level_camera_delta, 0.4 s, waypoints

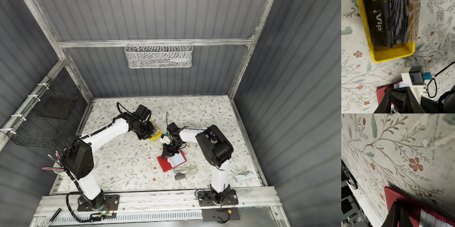R -55 869 362, -60 75 -29, 70 66 26, 0. L -121 770 460, 36 91 20, 80 -41 44, 21. Camera 886, -1 78 63, 100 1 0

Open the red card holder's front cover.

R499476511505502499500 L470505548486497528511
